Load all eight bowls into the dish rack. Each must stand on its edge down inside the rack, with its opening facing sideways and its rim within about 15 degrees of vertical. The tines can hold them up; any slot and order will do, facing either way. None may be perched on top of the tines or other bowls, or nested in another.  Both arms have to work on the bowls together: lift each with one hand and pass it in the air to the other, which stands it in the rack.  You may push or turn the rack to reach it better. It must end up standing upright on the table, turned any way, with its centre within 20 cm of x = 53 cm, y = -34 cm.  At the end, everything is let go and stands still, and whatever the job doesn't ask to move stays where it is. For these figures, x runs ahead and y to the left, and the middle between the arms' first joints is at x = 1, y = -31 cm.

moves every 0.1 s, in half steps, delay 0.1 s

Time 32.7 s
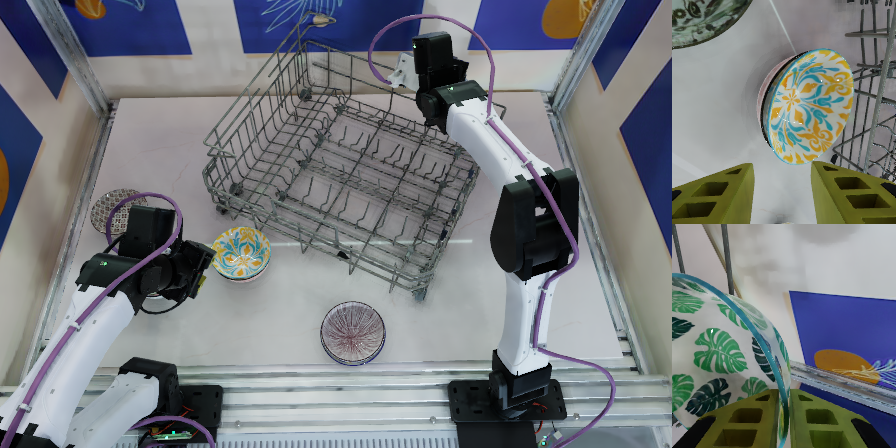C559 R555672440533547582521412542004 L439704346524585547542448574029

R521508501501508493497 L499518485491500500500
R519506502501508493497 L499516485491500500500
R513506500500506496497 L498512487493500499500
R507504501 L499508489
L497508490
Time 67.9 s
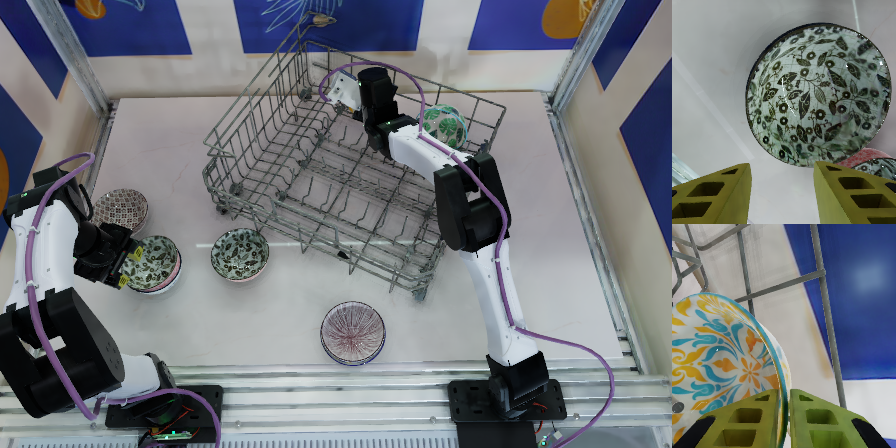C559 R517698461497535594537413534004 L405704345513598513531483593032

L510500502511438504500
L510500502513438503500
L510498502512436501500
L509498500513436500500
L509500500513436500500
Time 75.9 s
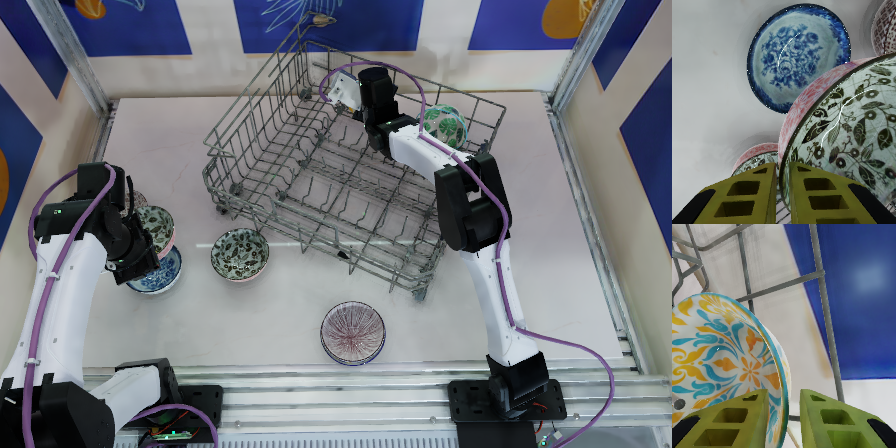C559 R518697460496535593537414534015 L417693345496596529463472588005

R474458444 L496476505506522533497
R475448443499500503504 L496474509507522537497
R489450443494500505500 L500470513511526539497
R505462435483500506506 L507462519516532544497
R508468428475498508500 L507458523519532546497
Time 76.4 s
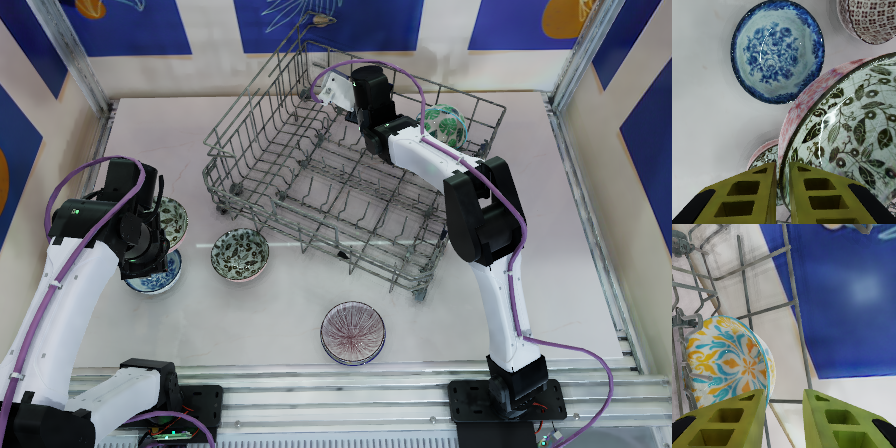C559 R513686449492534594537414535019 L421688346485593534487464592005

R503476422469494509506 L508454529522532547497
R495488415465490511500 L510452533524532546497
R493500411461490511505 L513448538525530545497
R494508409456488511500 L517444543530530545497
R494510409456490511505 L526440547532530545497
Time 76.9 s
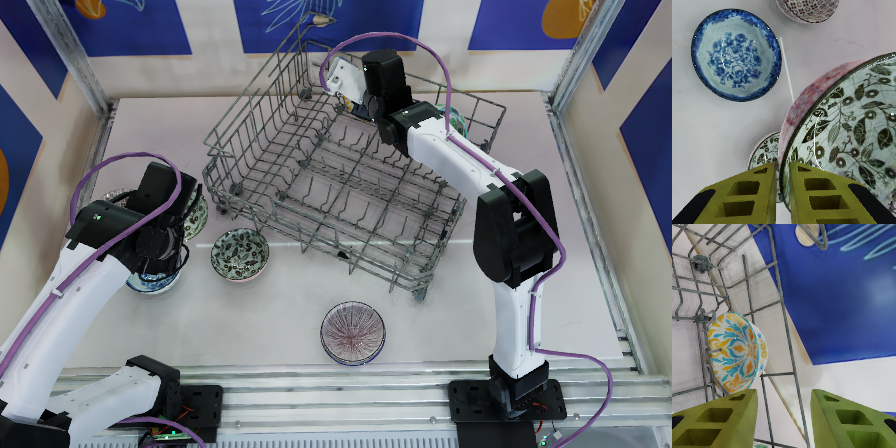C559 R514672435485543589543422545027 L427682348476585547520456588005

R496506408456490511500 L533438551535530543497
R493496407457490513506 L540436556537530542497
R491486408460490514500 L546436560537528542497
R490474409463492515505 L556434561537528542497
R490468409463492516500 L565432561537528542497
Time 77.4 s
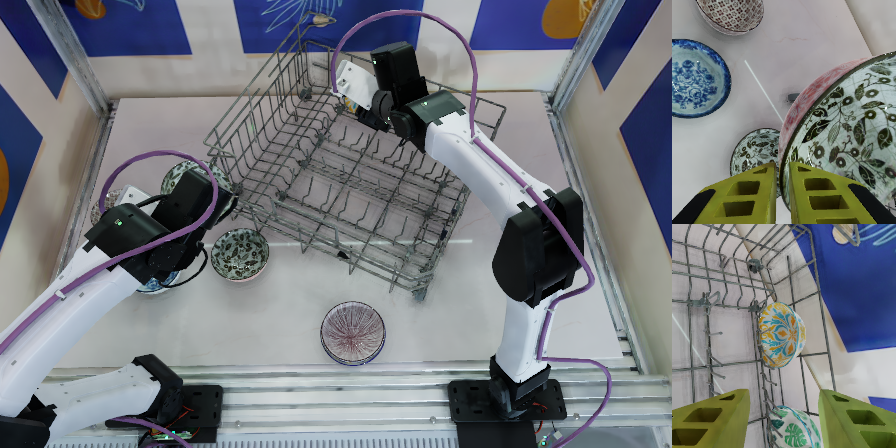C559 R514667420476558578546436562036 L436673353474572564551454572005

R490468409465494515500 L571432560539526541497
R490472411464494514500 L575434559538524539497
R493488429469496509500 L557444550533516530497
R491490433471496508500 L558448549531514529497
R491492430471496508500 L565448548532514531497
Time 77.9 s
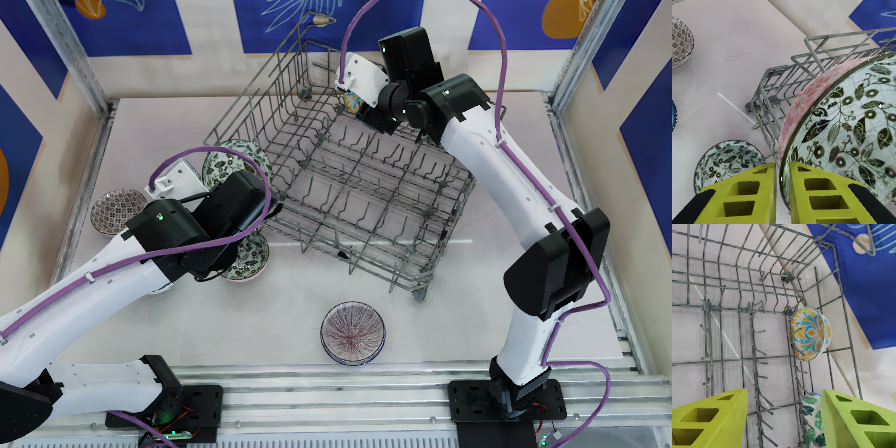C559 R513658407467565568549450571038 L449666359476558578574459553005

R490490436473496509500 L567452544531512529497
R486482433474496511500 L575458547528512528497
R486480433474498511500 L576460549528510528497
R484482434476498510500 L576460549528510528497
R490492449479498506500 L555466537525506519497
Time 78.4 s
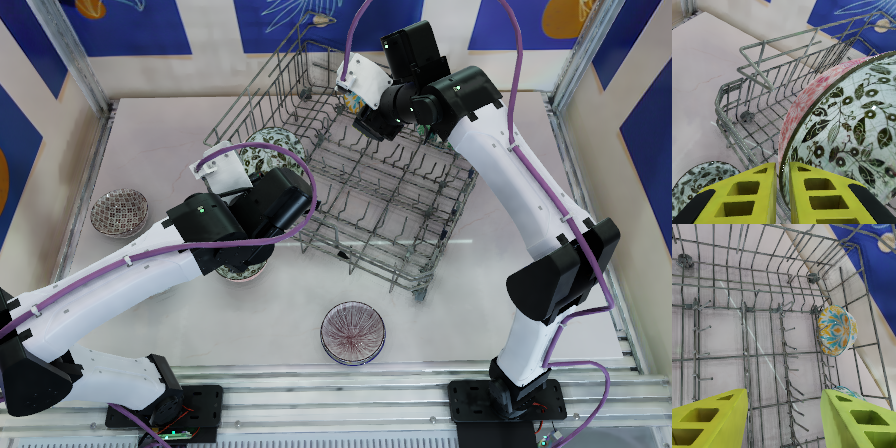C559 R511653397461570560551462577038 L463662366478548585587471539005

R488500459480498506500 L547472535522502516497
R486504469482498505500 L540472536521500514497
R481506472484498504500 L546478537521500514497
R480508474486498503500 L543484532520500512497
R482510478486498503500 L537482528518500509497
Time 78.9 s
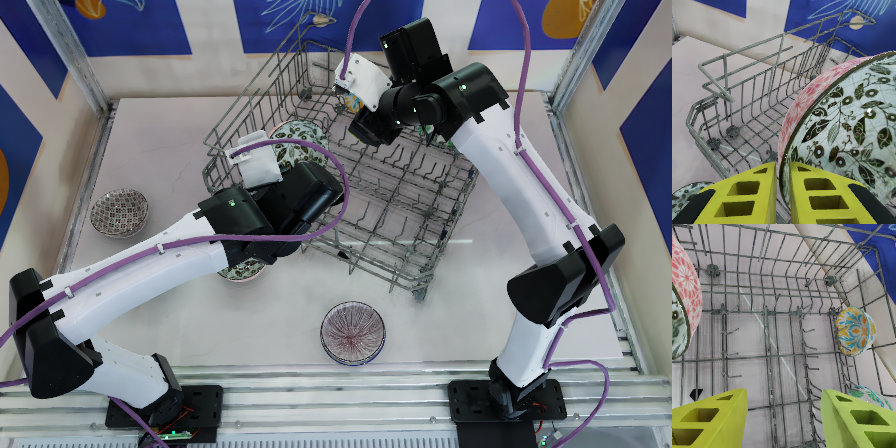C559 R509651391456571555552469580038 L471661370479543588593480531005

R485512483487500500500 L532478524519498506497
R486510485487500500500 L530478523518496504497
R486510487488500499500 L527480522518496504497
R486518489488498499500 L527484522517496503497
R486524489486498498500 L528484519517496503497
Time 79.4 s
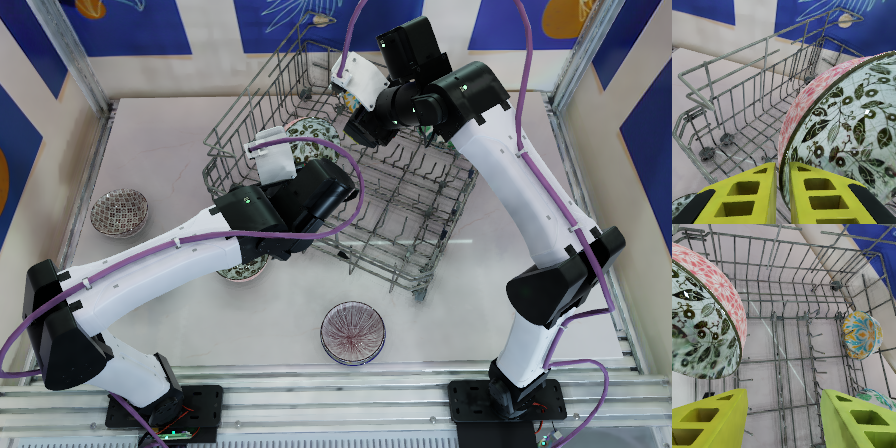C559 R507648389454571554552472581038 L475661373480541589595486528005

R487524491487498497500 L522482518516494501497
R489524492487498497500 L519482515517494498497
R491524496489500496500 L514482513517494498497
R491524496489500496500 L513484512517492498497
R492524497489500496500 L510484511516492496497
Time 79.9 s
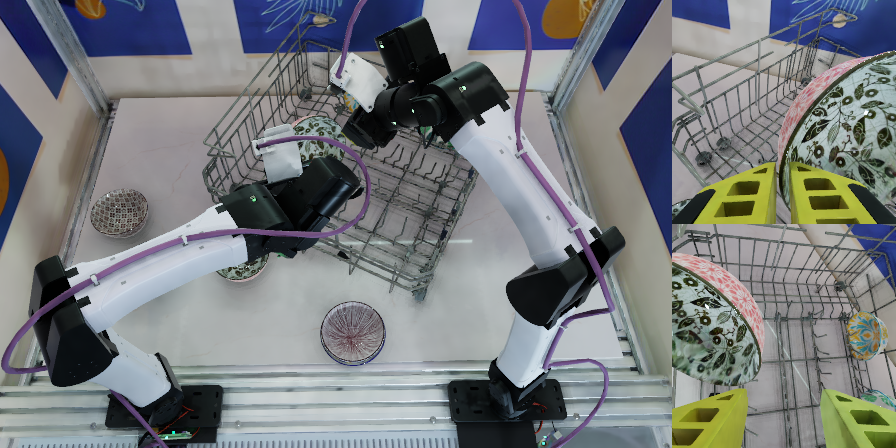C559 R506648388453571553552474581038 L477661374480540590596487526005

R492524497488498495500 L509486509514492497497
R493522499491498496500 L509488509513494495497
R494522501493500495500 L505488506512494496497
R496524500494500496500 L503492505507496496497
R496516502
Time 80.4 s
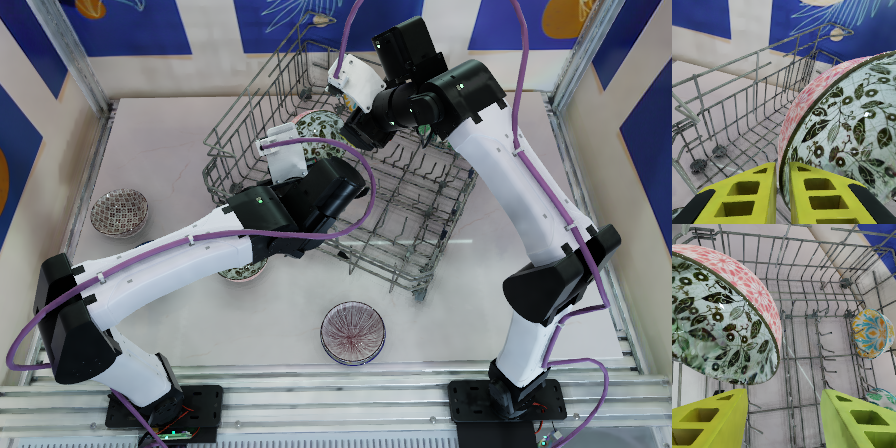C559 R505650387454573551552476582038 L478659375478534591595485528005

R500510504
R501508502
R501506502
hold
R501504502
R501504502
hold
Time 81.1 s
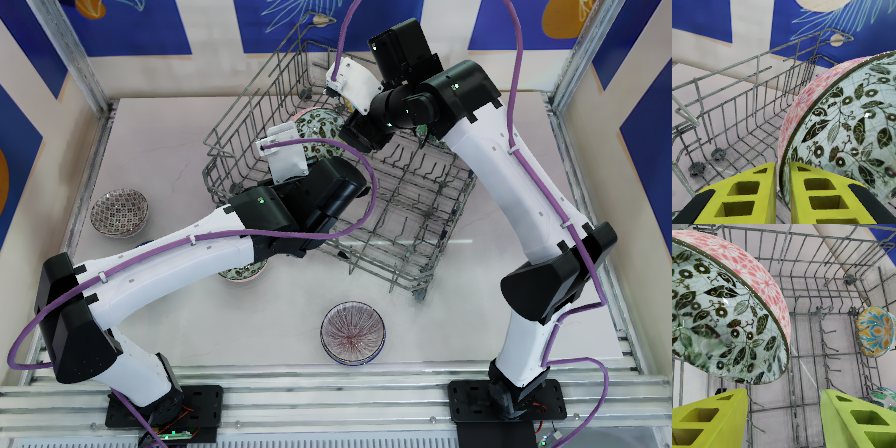C559 R505651387454574550552477582038 L478659376478533592594484529005

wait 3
R501496502
R501496502
R489498510502502499500
R479500515504504498500
R474500520505504497500
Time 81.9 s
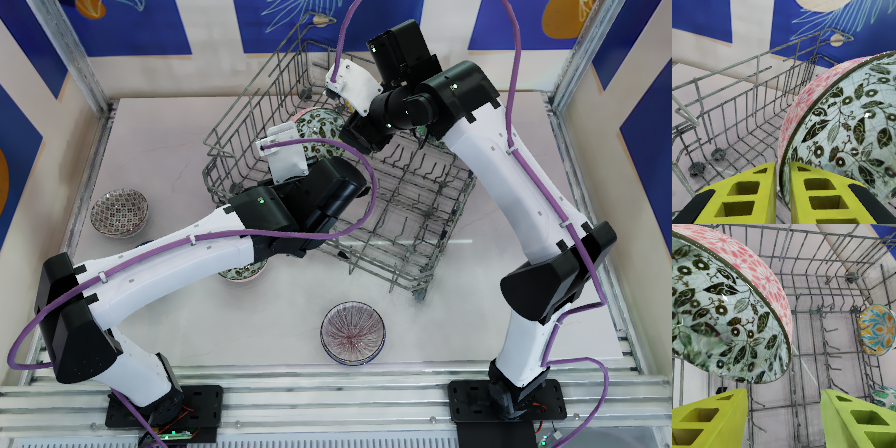C559 R505652387455575549552477583038 L478659376478533592594484529005

R472494519506504499500
R483484515509506500500
R488480517510506502500
R491482518510504502500
R486484521510504502500
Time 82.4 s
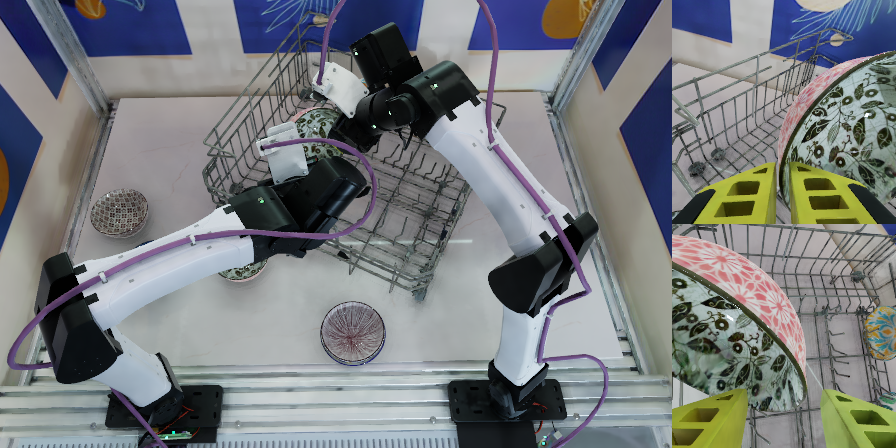C559 R501655389456576548552478583038 L478659376478533592595484529005

R483486524510504502500
R482484522510502502500
R487480518511502504494
R492476515511502504495
R493476513511502504500
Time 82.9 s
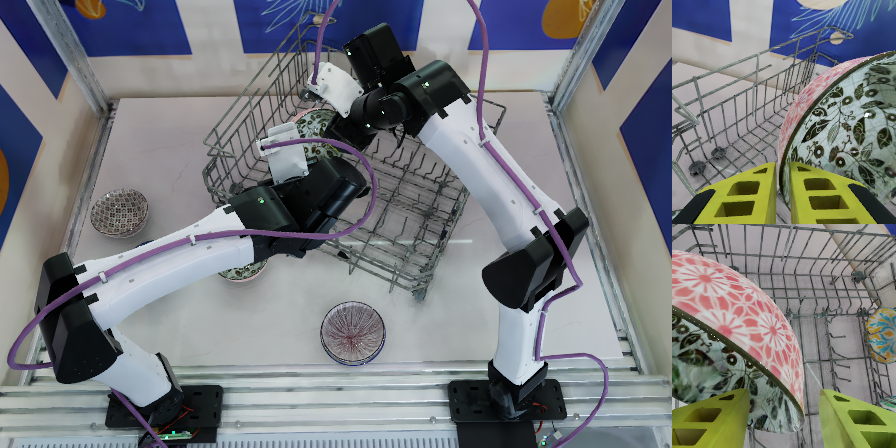C559 R499657391457576548552477582034 L478659376478534592595485528005

R494476510510502502500
R494476510510502502500
R496480509508502503500
R497490508505502502493
R500498504503502501493
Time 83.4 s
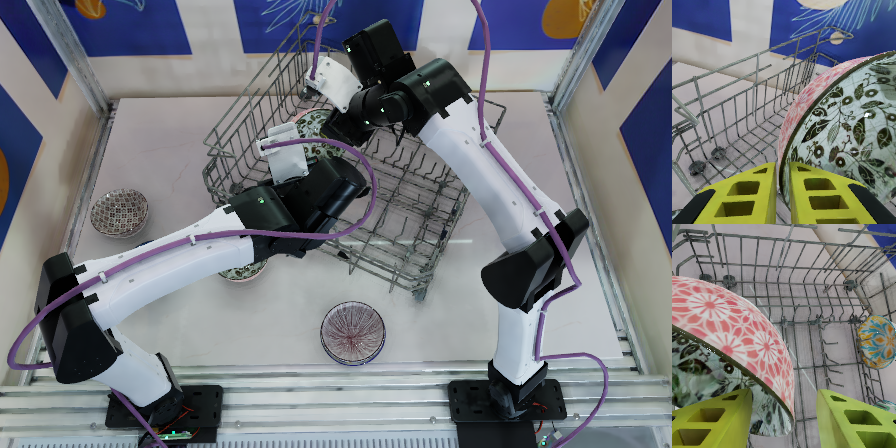C559 R498654392456574551553475581031 L478659376478534592595485528005

hold
hold
hold
R501504497
R501504497497500499494
R501504497497500499494
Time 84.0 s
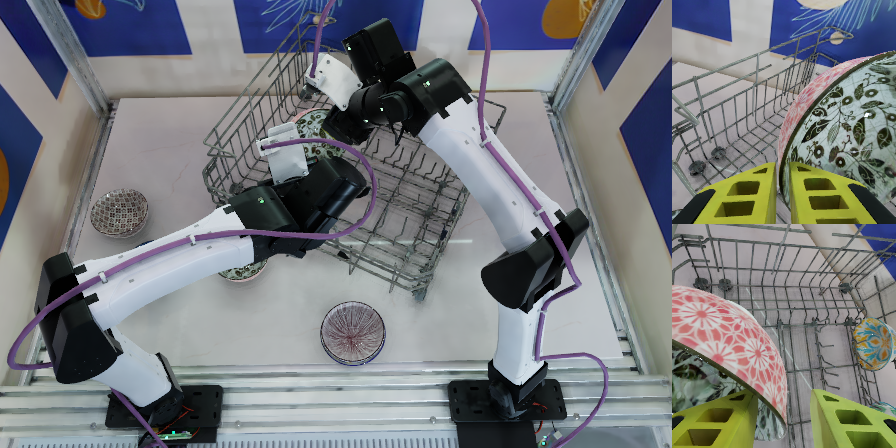C559 R498653392456573553553474580025 L478659376478534592595484528005

R501504497
R501504497
R501504497
R501504497
R501504497499498498479
R501504497499498498479
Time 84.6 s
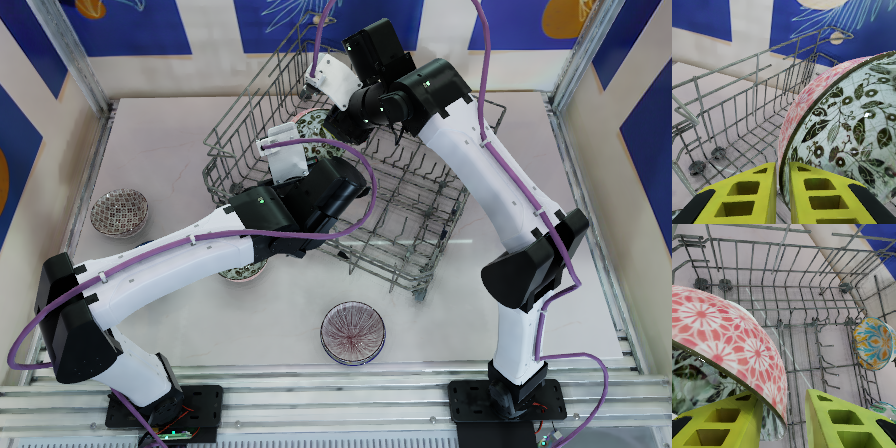C559 R498653392456573552553474581014 L478659376478534592595484528005

R502504499499500498494
R503500501498502501495
R502500499497502504495
R500498500497502504495
hold
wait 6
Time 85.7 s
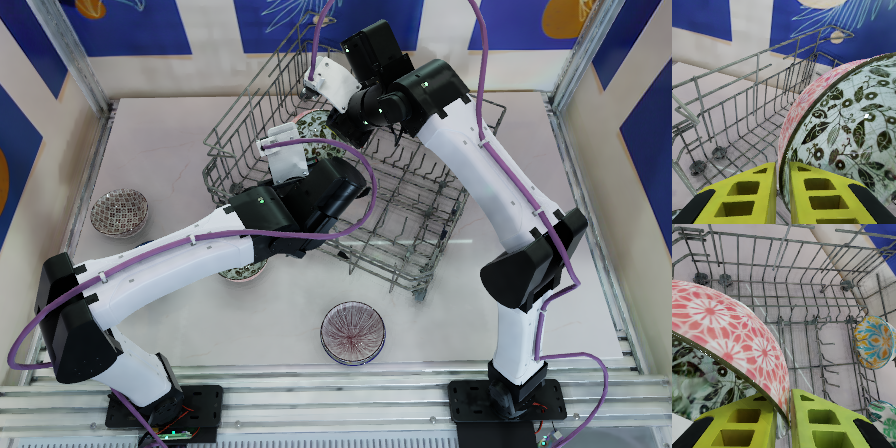C559 R498654392457574552552473581006 L478659376478534591595485528005

R497496499
hold
R498496501
R500496500
R498496501
R497496499
R497496499 L500498500502500499521
R497496499 L500498500502500499521
R499492503 L502500499500500500515
R499490503508494498496 L498504496
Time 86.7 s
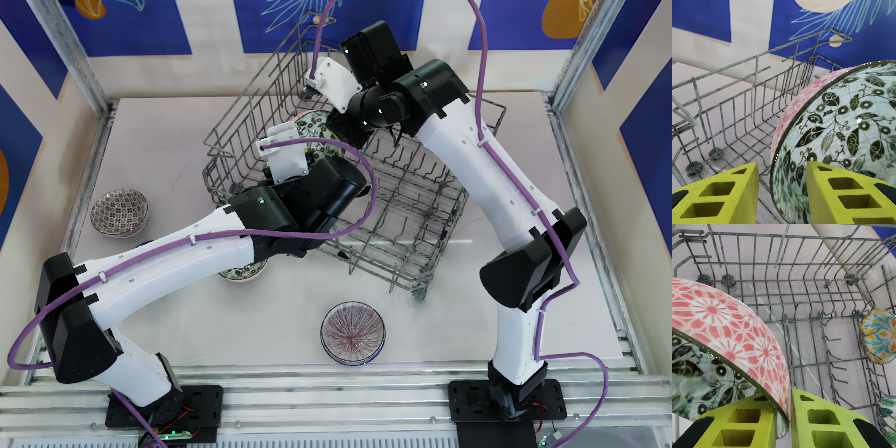C559 R498655391457575551556478580005 L478658376478533592594483529024

R500490504509492495496 L496504497
R499490503509492495496 L496504497498500505500
R497494513509494495496 L502498477498500505500
R496500522507494496496 L507490456
R490510550514490497496 L496502439489502496500
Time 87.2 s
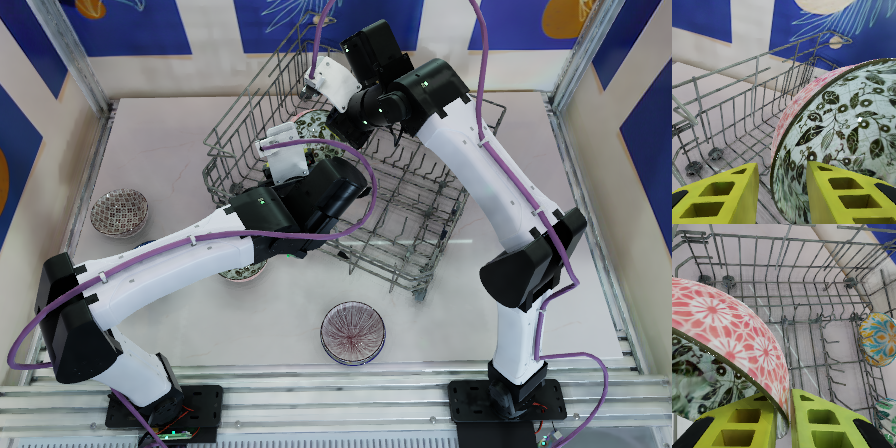C559 R498654392457574551554476581005 L479658375478533592594482529024

R486520574521484494496 L480512434482502487500
R487518572522484495496 L467520447480500488500
R484516573530478494496 L450532451472502481505
R480508571538472492496 L443550455466502477505
R479508573545468491496 L435572457457502477500
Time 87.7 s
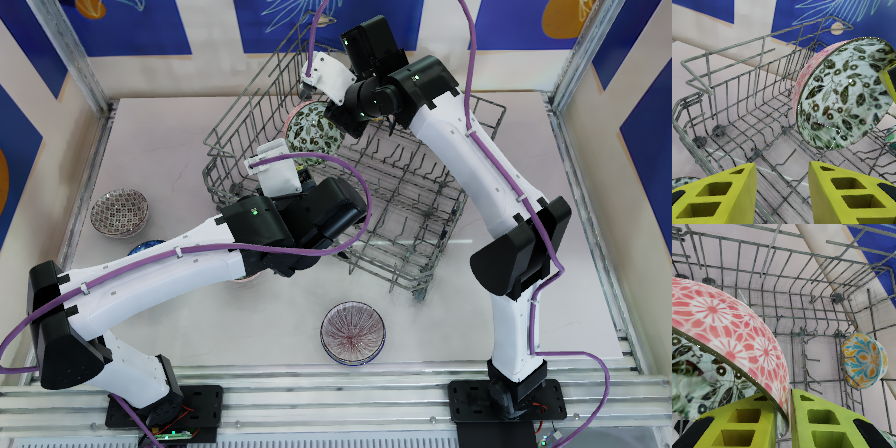C559 R496657402455570555546466582005 L477659366482540590593476529027

R481516577547468487496 L433584460452500475500
R481522577548470484496 L434588464448500477500
R481520577550470484496 L437590460445500476500
R479518578549470482496 L443590459445500476500
R481514577551470481496 L445590458445500476500
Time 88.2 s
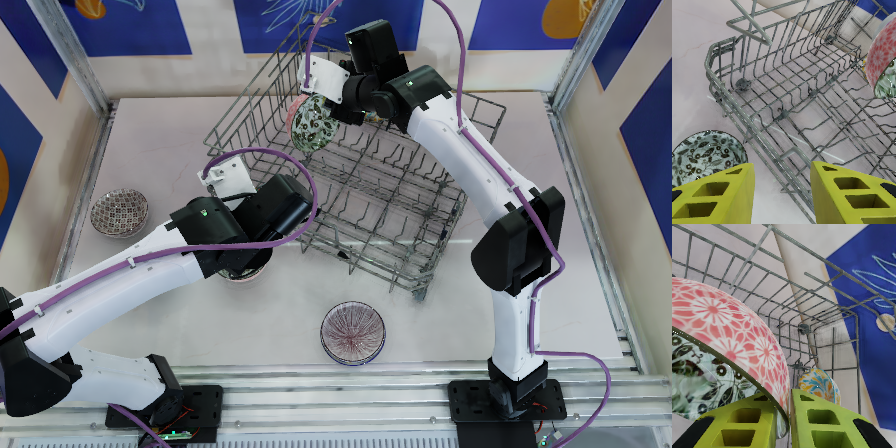C559 R493660414449560562527442577005 L463671362487562577587470539028

R483514581551472481496 L451590456445500476500
R482516579552474478496 L452590455446500474500
R481518582552476478496 L459588454446502474500
R480518584551476476496 L460588453448504473500
R478516590553478475496 L467584454449504470500
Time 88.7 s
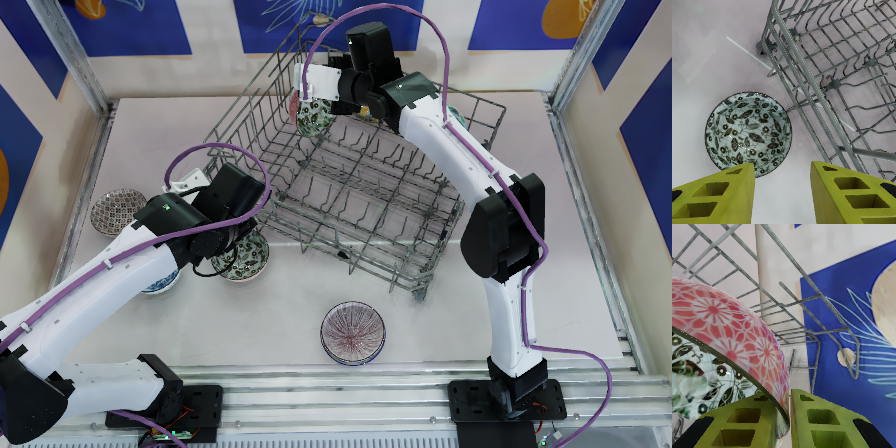C559 R490665427446549568506422562005 L450686358491582556577470556028

R479504596554478475496 L469584453451504466500
R480490593556480478496 L478576457457504464500
R484482584554482482496 L486568460464506464500
R488482569546486484496 L499554467472508467500
R491486556538490487496 L508544476480508470500
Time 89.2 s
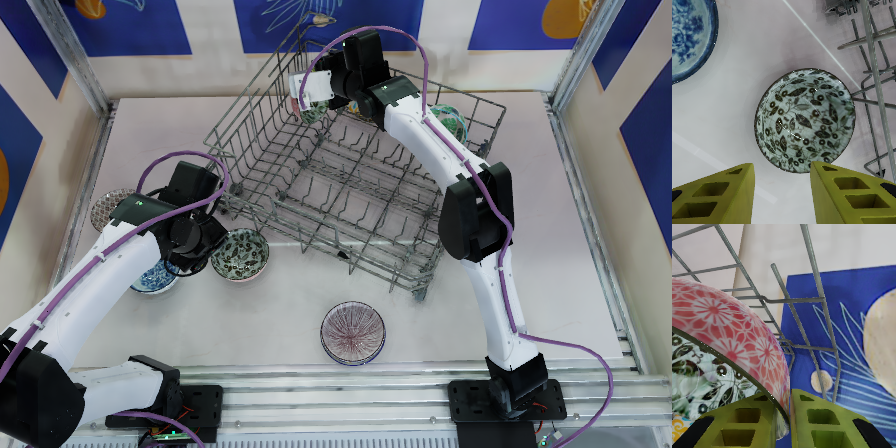C559 R486672443444541572486410541005 L439700353501594533568475569028

R492488547534492492496 L512538483485508471500
R495490538529494494496 L513534486487508475500
R498488535525496496496 L514532488489508479500
R500484531523498497496 L515528490490508480500
R501482529522498500496 L512528489491508482500
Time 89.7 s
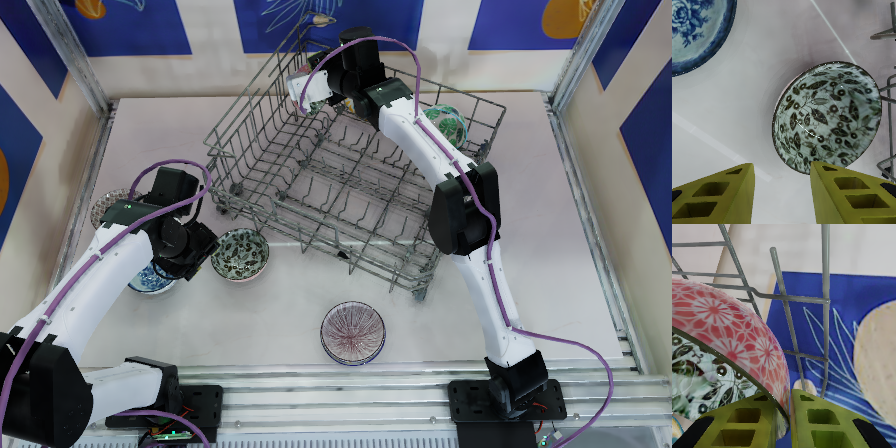C559 R484675450443536574478407529005 L437706351509596527564474572028

R501482529522498500496 L511528490491506482500
R501484529522498500496 L512526489491506482500
R501484529520498499496 L512524489492506484500
R503482523516500501496 L515518490493508486500
R505480518514500502496 L517514489494508488500
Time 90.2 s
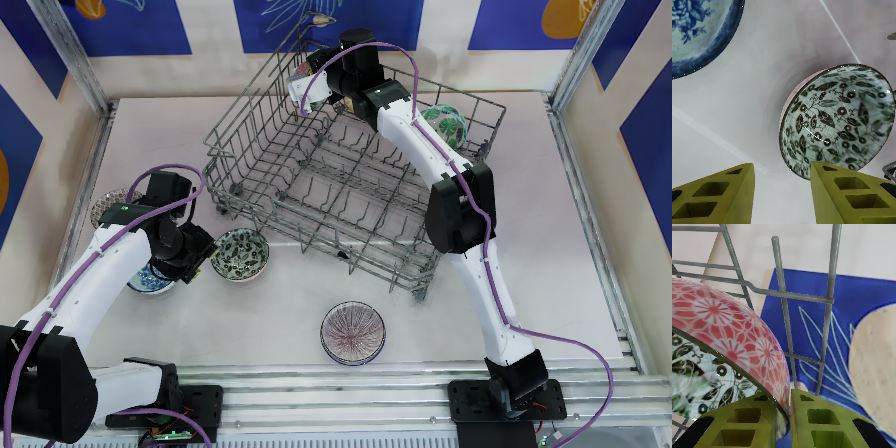C559 R483675452442533575475406522005 L436709351513596524562473574028

R506482512511500504496 L517512489494508488500
R505482511511502504496 L517510489495506489500
R505482511511502504496 L516512487495506489500
R505484511510502502496 L514512488495506489500
R505490511507502501496 L513510491495506489500
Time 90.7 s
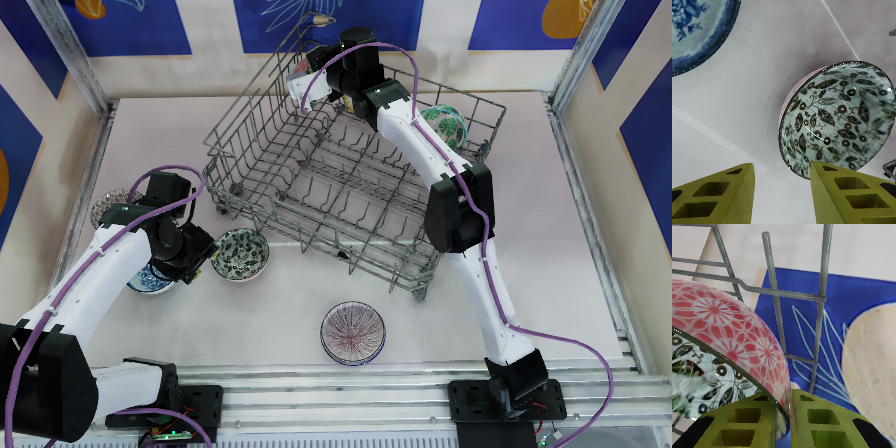C559 R483674453441530575476405519005 L436710351515596524562472573028

R506496508 L509504495496504493500
R505500504 L507502496
L504500498
R498504501
R500506500
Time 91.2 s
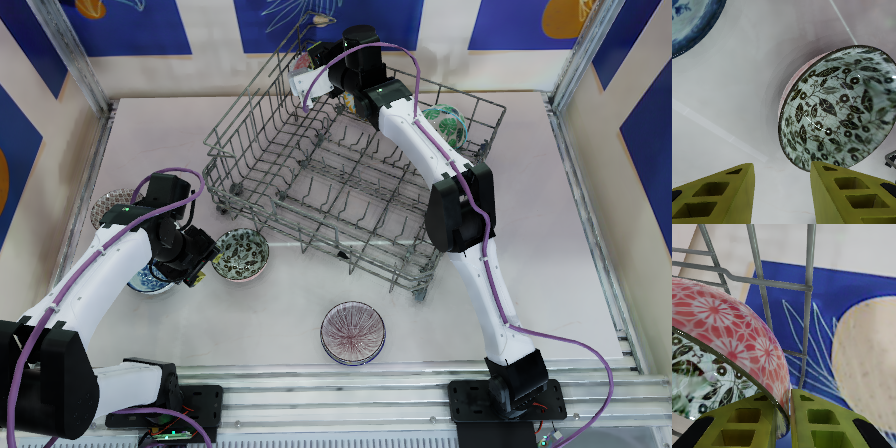C559 R484672454441527576477404516005 L438711350519596521563471573028

R500508500
R499506498
R497506499
R497506499
R497508499
R497506499
R490520498495494503496 L502516504
R480534497489490505496 L505532506
R476542501491492505496 L507544510
R474538502494494505496 L510548515499498503500
R475528504496496506496 L511544521
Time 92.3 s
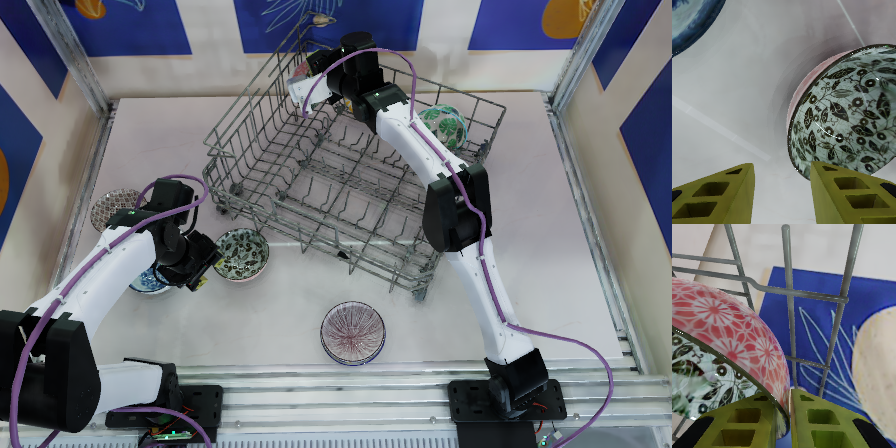C559 R483680455441531574475405519005 L438716350519596519563473573028

R475514504499496507496 L510544524505498502500
R471508504502496508496 L506534521505496502500
R468512503505496509496 L506524520505496502500
R466526499502498508496 L505512518505496502500
R468530498499498507496 L503508514505496502500
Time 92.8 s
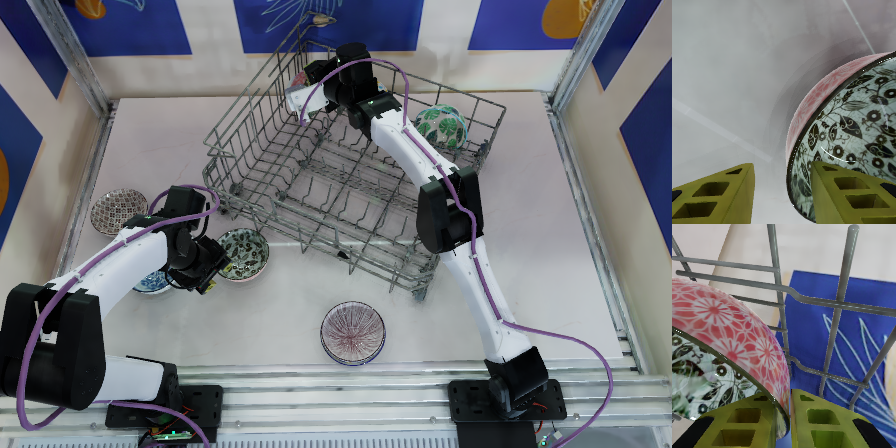C559 R481687457440531574475405520005 L440724352520596519564473572028

R472528498499498507496 L502506508
R478522500501500506496 L500504504
R483510502502500508496 L499504503501496502491
R488512499501500506496 L497504504499496503491
R490512498 L496504502499496503476
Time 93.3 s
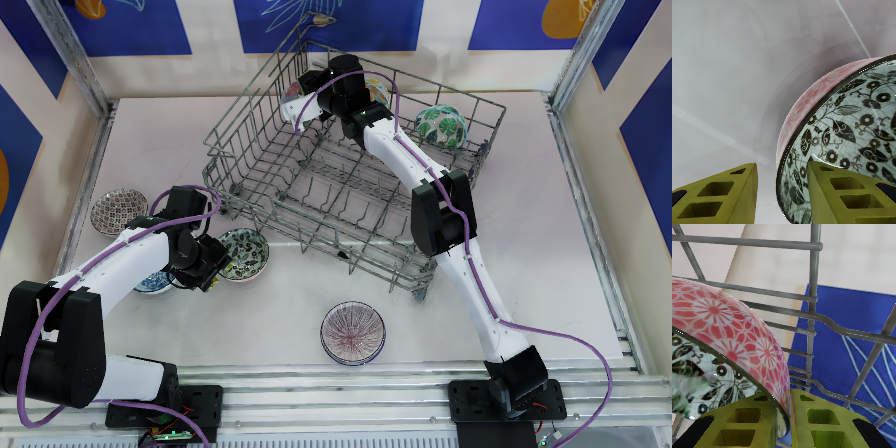C559 R477693458439530573475405519005 L441724353520596521563471572023

R491512496 L498502501499496503481
R491512496 L496500502501498502495
R491512496
R493512495
R493510495
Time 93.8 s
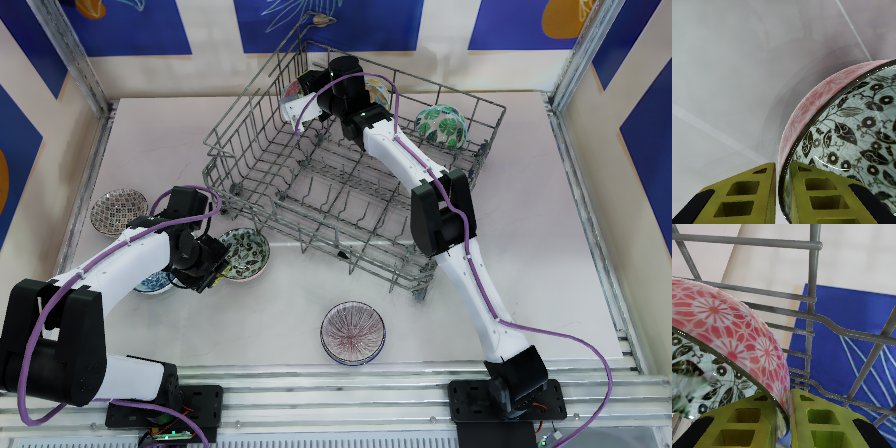C559 R477693458439529574476405518005 L441725353520596520563472573005

R493512495
R493510495
R495510496
R498508496
R499508498 L497490499
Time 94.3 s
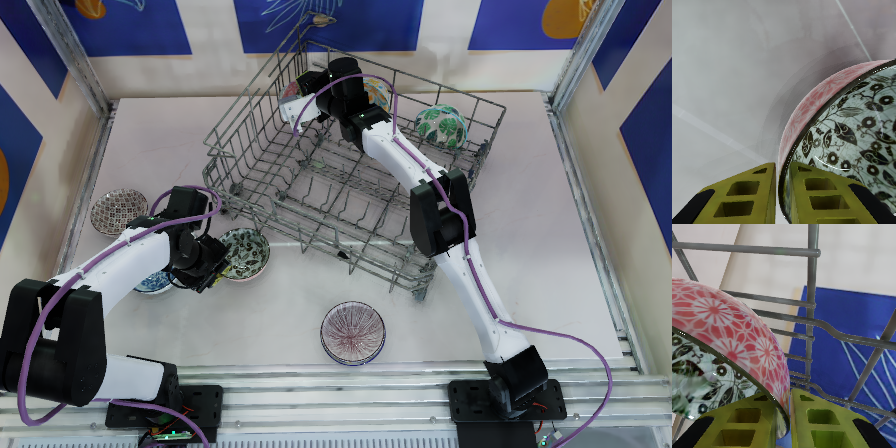C559 R476694458438528574478404518005 L441725353520596520563472573005

R499508498 L497480499
R499508498 L497470499
R499508498 L497460504
R499508498 L499454503
R499508498 L505450504
R499508498 L508448507504500495497
R499508498 L513446512508500494497
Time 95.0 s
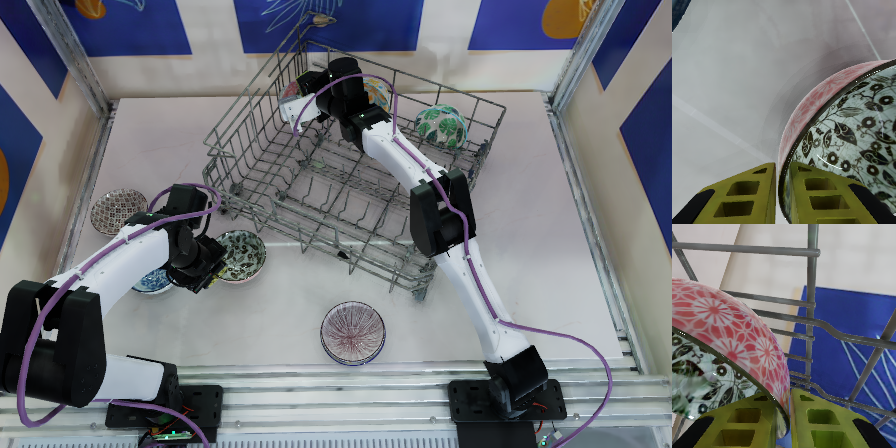C559 R476694458438528574478404518005 L439723351515597517563477574005

R499508498 L514444513508502494497
R499508498 L515446512509502491497
R499508498 L515452512509502491497
R499506498 L514458511509502491497
R499506498 L515462512507502492497
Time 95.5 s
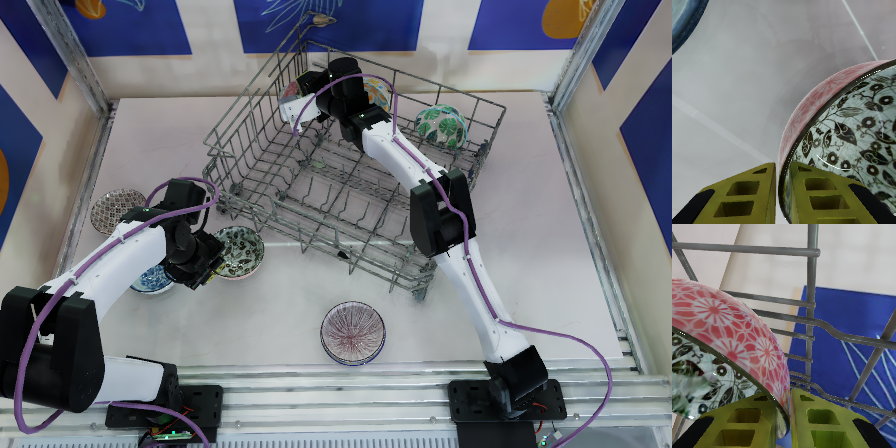C559 R476694458438528574478404518005 L438720352515597518563477574005

R499506498 L516462514509502491497
R499506498 L517462516509502491497
R499506498 L517464516509502491497
R499506498 L515468512509502491497
R499506498 L513480507505502493497
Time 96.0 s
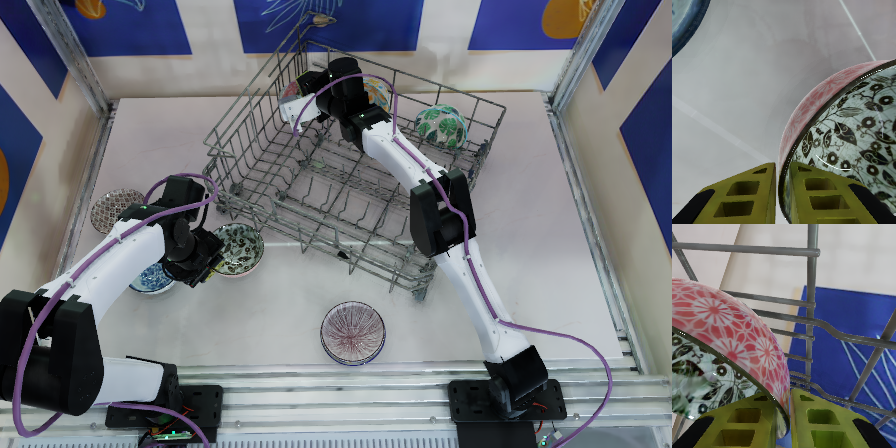C559 R476694458438528574478404518005 L439717353515597520563475574005

R499506498 L511492499501502493497
R499506498 L510500497
R499506498 L506500499
R499506498 L504500500
R499506498
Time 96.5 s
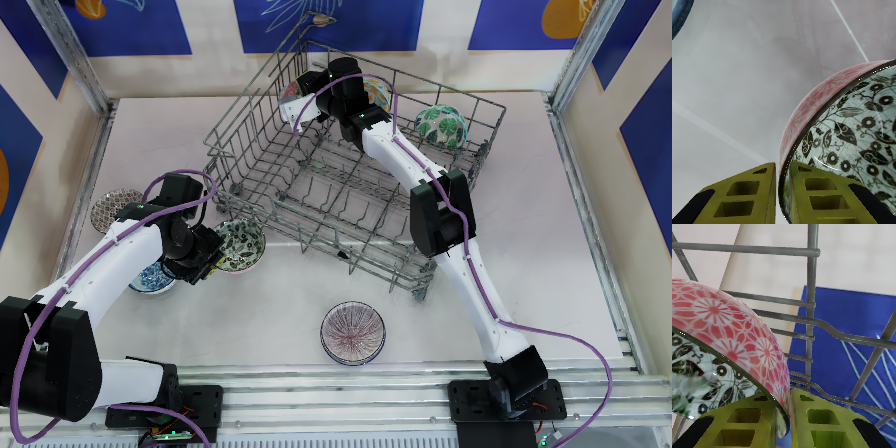C559 R476694458438528574478404519005 L440715353518596521563473573005

R499506498
R499506498
R499506498
R500504500497500499530 L490474489505500504497
R500502500497500499530 L482448478510500506497
R501498502500500500520 L477428467513500507497
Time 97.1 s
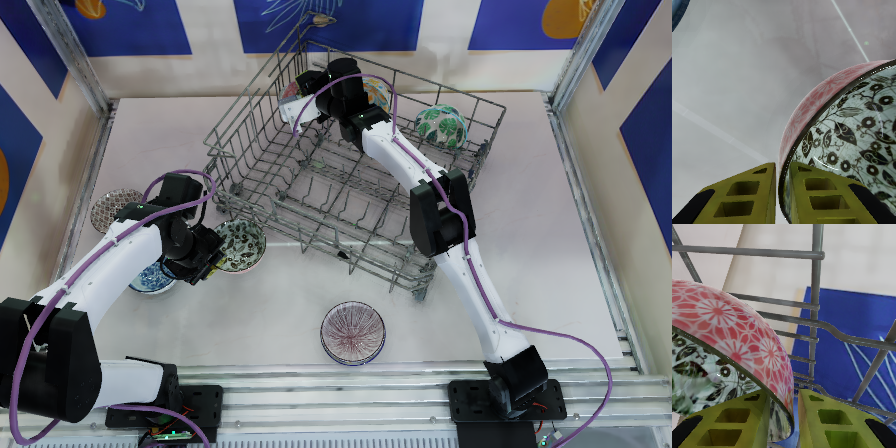C559 R476696457438530573477405521023 L440714352518596521563472573005

R514476506505502502500 L465426457519502515497
R524466508508502503500 L454440445521502523497
R528466506508502503500 L449458443520502526497
R552456492508502503500 L446464451522500529497
R577444479505502502500 L448470459522500534497
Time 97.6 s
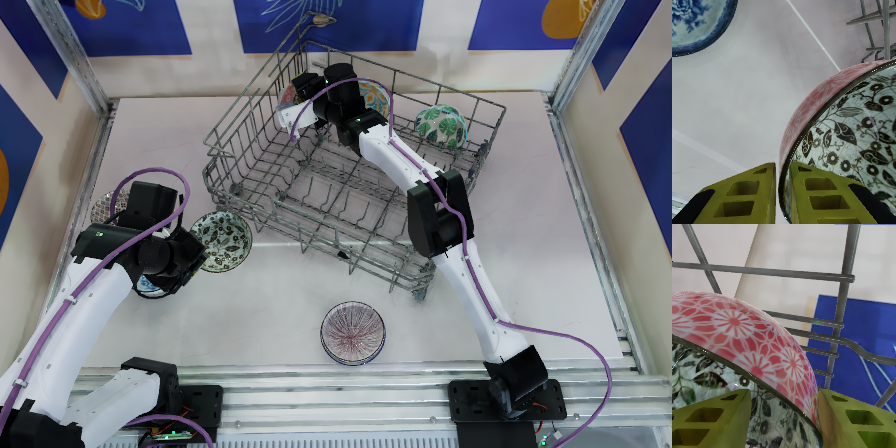C559 R474698456438531572477405521034 L436697345516591538564461566005

R579442478 L453484470516500532497
R583416473495504507500 L456470489522498534497
R579388466489504514500 L456454507528494537497
R571366446480504522500 L467426532537492537497
R557372462486504521500 L473432539532488528497
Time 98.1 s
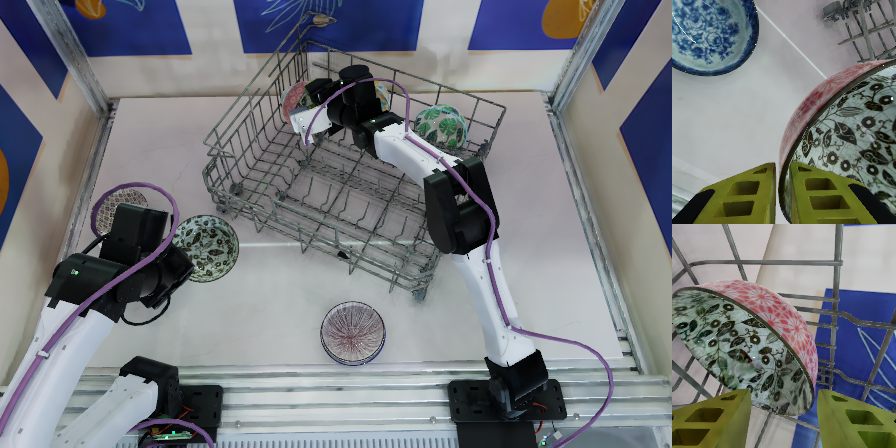C559 R483695447438538569477408531034 L432690339505586550571462559005

R551356459486504525500 L474414556540482525497
R547354447481504528500 L489410575543480523497
R550352430472506528500 L508390595549480522497
R546366445483504524500 L507414584539480516497
R546362441483506524500 L517414595544476511497
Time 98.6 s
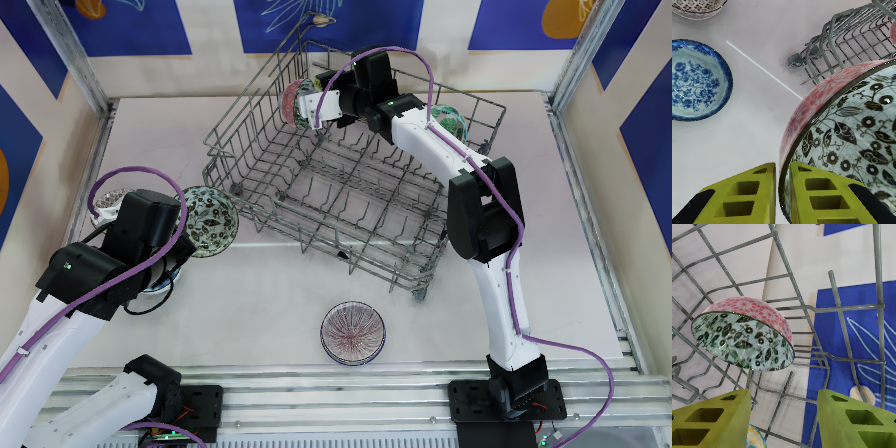C559 R488681437436545562488414549034 L434676346495576565576461551005

R546366432477506525500 L528412600546476510497
R545372425474508524500 L545410605548478507497
R542364425477508525500 L549412605550478501497
R536372448491506522500 L524436578540478500497
R533370450494504523500 L523436571540478500497
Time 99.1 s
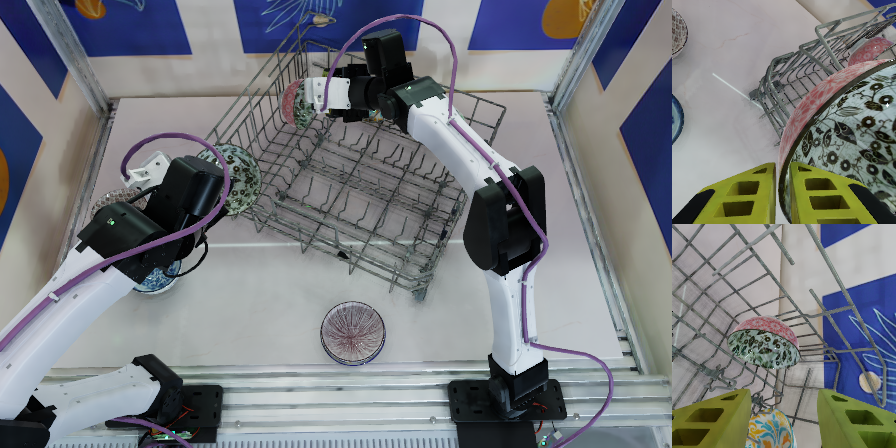C559 R492670426434551555498426567034 L444667360489566574577459548005

R527368443494504523500 L533438573540478500497
R526360433490506525500 L552442584540478500497
R524364445500504522500 L537452569535480498497
R524356441500504522500 L534452568534480496497
R516360434497504524500 L539454568537478497497
